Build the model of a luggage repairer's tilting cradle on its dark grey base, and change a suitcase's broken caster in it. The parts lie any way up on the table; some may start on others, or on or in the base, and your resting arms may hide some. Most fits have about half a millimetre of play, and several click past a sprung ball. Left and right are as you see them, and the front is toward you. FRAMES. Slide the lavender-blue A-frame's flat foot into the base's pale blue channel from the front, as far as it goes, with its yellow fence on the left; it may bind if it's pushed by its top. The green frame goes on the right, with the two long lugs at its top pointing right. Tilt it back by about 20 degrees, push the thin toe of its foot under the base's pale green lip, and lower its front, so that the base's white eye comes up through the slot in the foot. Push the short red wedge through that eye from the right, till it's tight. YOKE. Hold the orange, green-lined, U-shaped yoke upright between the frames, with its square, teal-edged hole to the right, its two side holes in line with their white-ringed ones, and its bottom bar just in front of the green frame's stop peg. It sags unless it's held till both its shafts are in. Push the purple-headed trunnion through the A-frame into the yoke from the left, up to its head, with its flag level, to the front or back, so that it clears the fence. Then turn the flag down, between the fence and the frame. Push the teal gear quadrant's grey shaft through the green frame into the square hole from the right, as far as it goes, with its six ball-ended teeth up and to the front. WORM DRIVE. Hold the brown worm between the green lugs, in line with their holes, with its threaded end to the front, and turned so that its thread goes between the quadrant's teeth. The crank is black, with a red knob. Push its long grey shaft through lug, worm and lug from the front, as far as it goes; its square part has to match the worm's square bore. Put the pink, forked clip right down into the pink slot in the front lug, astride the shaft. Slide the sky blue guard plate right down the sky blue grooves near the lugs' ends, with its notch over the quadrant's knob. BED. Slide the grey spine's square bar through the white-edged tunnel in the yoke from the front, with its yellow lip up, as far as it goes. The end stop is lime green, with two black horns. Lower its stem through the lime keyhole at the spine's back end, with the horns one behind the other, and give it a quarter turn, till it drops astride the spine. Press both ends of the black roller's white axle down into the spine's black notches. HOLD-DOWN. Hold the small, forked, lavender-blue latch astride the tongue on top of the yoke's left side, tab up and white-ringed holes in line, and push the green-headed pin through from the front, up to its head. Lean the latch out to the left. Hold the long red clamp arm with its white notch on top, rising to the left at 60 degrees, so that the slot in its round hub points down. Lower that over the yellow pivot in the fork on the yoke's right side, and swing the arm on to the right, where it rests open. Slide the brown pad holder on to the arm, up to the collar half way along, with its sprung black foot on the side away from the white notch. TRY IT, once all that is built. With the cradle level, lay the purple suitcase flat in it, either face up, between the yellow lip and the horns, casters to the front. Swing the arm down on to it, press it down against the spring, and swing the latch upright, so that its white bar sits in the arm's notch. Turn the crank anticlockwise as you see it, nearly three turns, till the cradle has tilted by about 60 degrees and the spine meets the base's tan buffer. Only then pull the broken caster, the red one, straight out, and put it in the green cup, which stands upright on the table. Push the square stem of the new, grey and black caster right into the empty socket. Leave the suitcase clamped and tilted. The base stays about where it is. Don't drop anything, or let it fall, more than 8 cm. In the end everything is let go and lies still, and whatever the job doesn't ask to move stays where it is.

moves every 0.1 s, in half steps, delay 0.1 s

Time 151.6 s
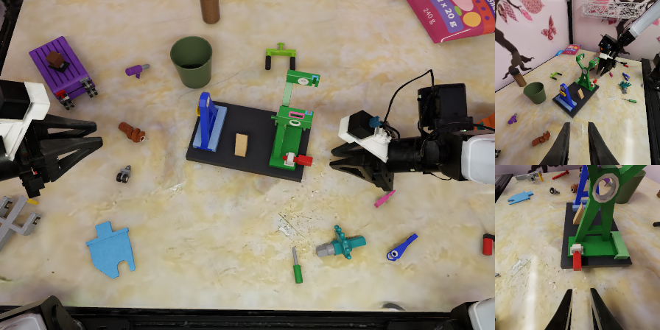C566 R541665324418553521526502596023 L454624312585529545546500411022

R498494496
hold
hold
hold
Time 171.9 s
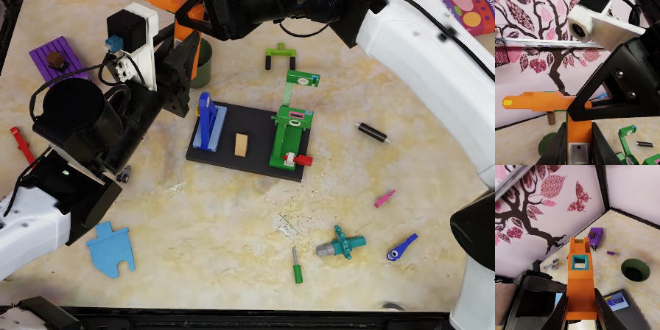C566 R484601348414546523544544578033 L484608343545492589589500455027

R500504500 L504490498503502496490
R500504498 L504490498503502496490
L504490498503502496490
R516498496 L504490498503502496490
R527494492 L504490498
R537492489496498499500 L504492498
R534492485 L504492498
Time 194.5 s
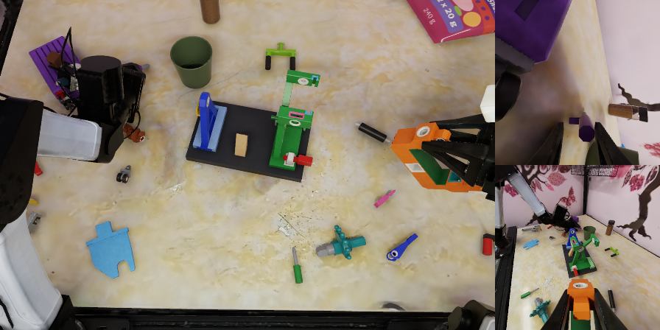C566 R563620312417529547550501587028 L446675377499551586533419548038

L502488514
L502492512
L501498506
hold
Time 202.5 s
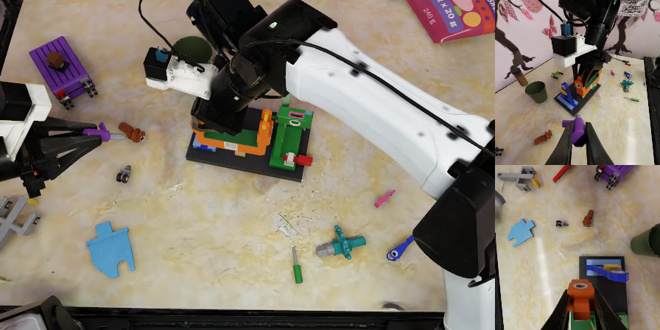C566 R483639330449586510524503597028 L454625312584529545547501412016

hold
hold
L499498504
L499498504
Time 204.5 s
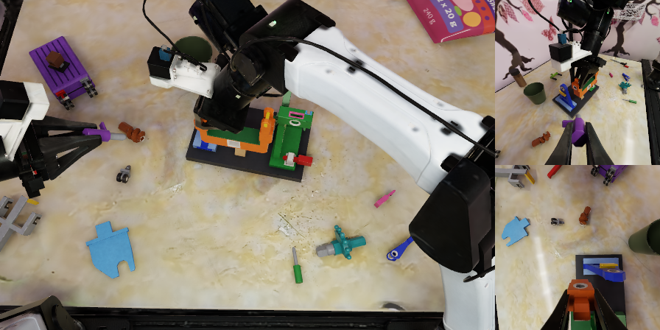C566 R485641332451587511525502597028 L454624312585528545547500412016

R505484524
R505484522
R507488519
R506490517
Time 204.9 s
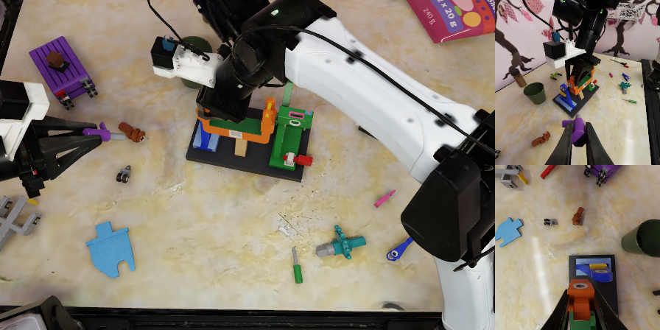C566 R485641337451586512526501597028 L454624312585528545547500412016

R506490517
R504490518
R504488518
R505488520
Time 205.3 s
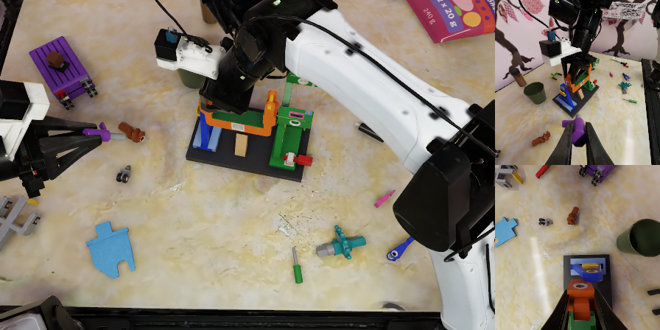C566 R486641340451587512526501597028 L454624312585528545547500412016

R504490512
R503492510
R503492508
R501490506499496504490
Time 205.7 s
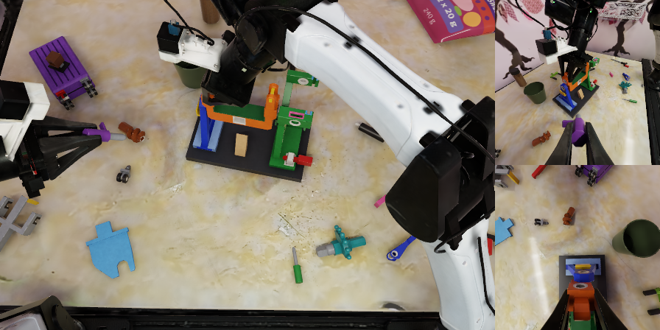C566 R487641343451587512526501597028 L454624312585529545547500412016

R504496501
R508500497
R507506493
R503494496
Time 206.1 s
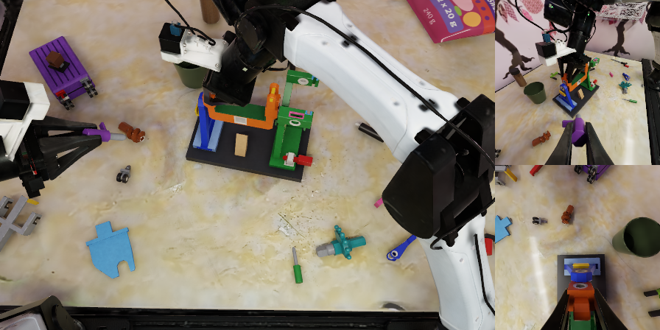C566 R487644344452587511525502597028 L454624312585529545547500412016

R500478500503498508490
R500466500505498507490
R500466500505498507490
R500466500505498507490
R500466500505498507490
R500468500503498506490
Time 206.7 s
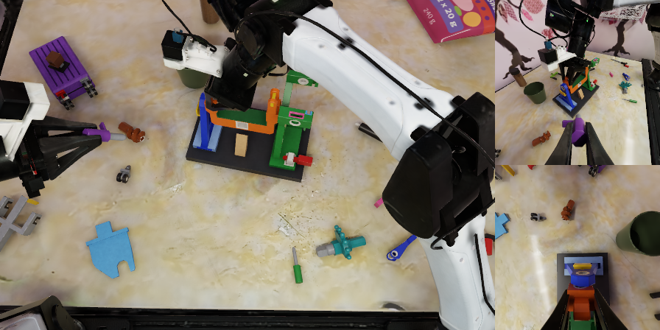C566 R488646344453588510525503597028 L454624312585529545547500412016

R500470500503498506490
R500476498
R500482498
R500488498
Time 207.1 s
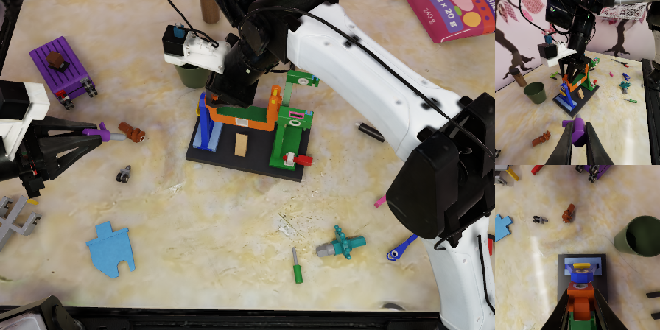C566 R488643344451586510524503597028 L454624312585529545547500412016

R500494498
hold
hold
hold
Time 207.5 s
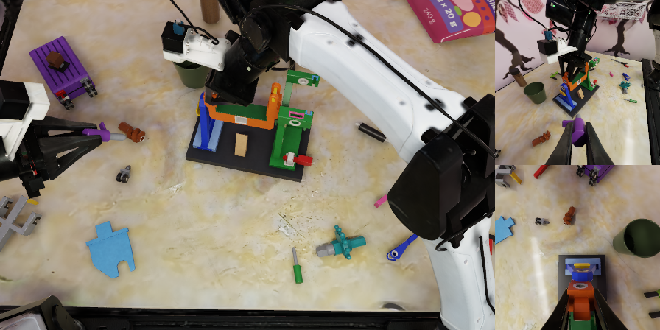C566 R488642344450586510524502597028 L454624312585529545547500412016

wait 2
R498506502
R497512504502500502490
R497516504
R498524502
R498526502
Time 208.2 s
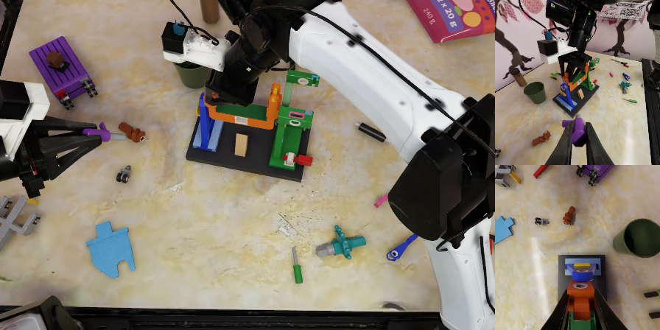C566 R488642344450586511524502597028 L454624312585529545547500412016

R498526502
R499526504
R499526504
R501526506
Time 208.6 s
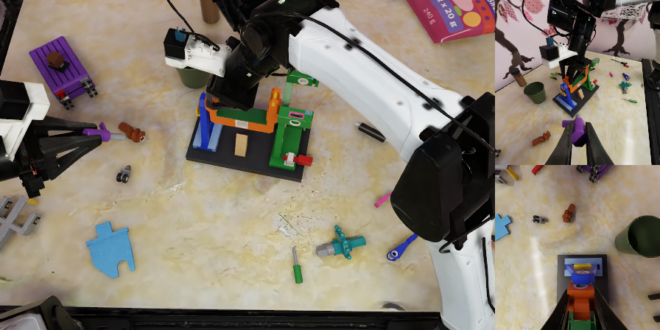C566 R488645343450586510524502597028 L454624312585529545547500412016

R503526506500500500490
R503520506
R503516506
R502516504
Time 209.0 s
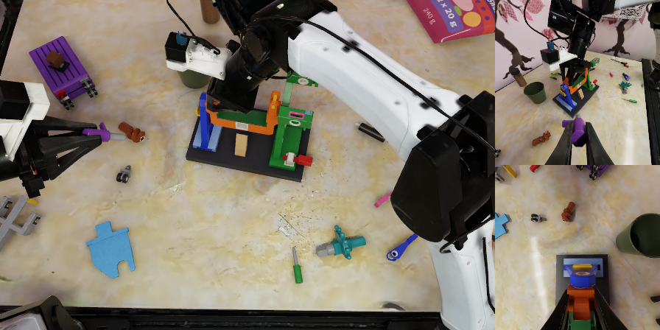C566 R488647344450586510524502597028 L454624312585529545547500412016

R502516504
R501516504
R502516504
R502514502
R500512502
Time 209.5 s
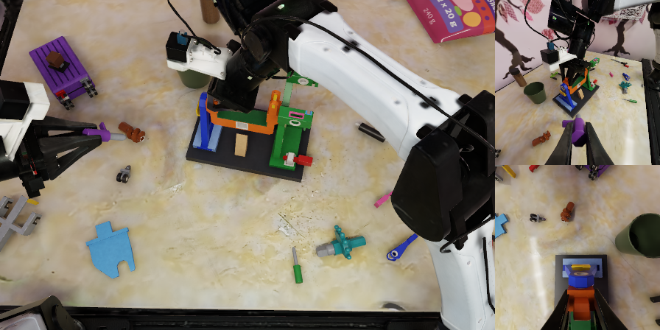C566 R488648344449586511524502597028 L454624312585529545547500412016

R500506500
R500504500
R500504500
R502504500
R500504500
R500504500
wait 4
L502500504485498494490
L503500508468494488490
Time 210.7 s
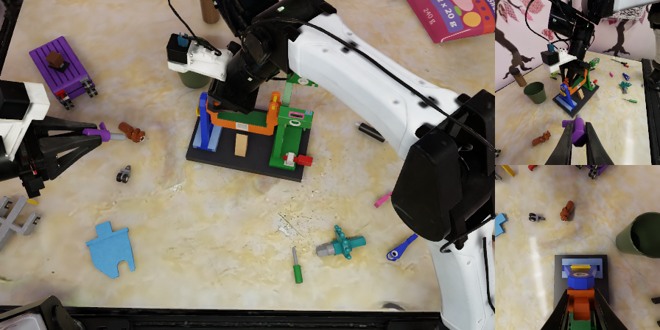C566 R488648344449586511524502597028 L454624312585529545547500412016

L503500520445490481490
L503500526430486477490
L504504534414482473490
L505506538404480472490
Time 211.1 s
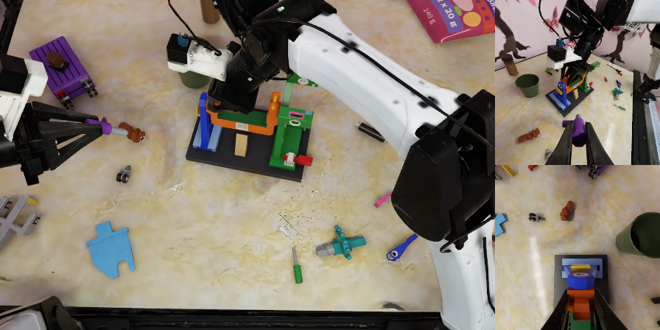C566 R488648344449586511524502597028 L454623316586531541549475417015

L505510542398478473490
L507514541396476475490
L509518537394476477490
L511520537393474480490
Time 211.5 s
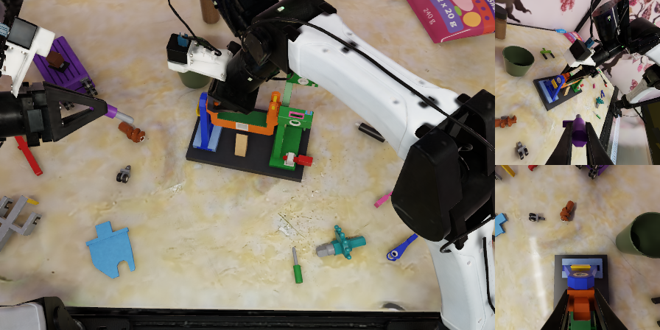C566 R488648344449586511524502597028 L456624323587537532549434443015

L513526539391474482490
L515530536391474484490
L516534534390472488490
L516536532390472490490
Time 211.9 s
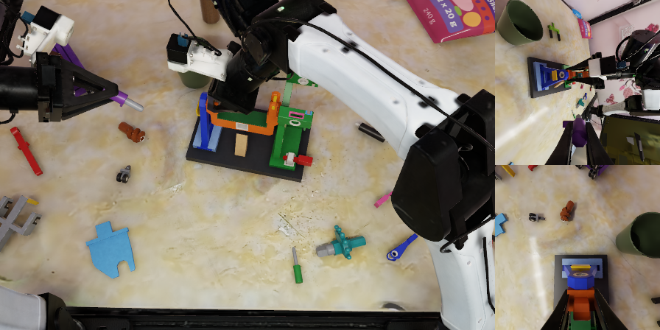C566 R488648344449586511524502597028 L458627331588543521546412489015

L518540530390470494490
L520544528389470496490
L521550525387470500490
L523552523387470502490
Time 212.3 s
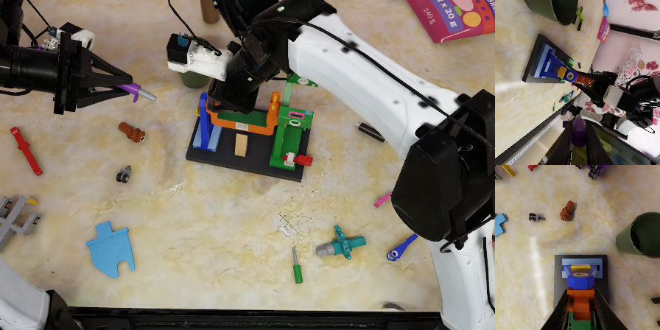C566 R488648344449586511524502597028 L461632338588547510540417538016

L523556519386470507490
L524558515386470509490
L526562511387470513490
L527564507387470517490
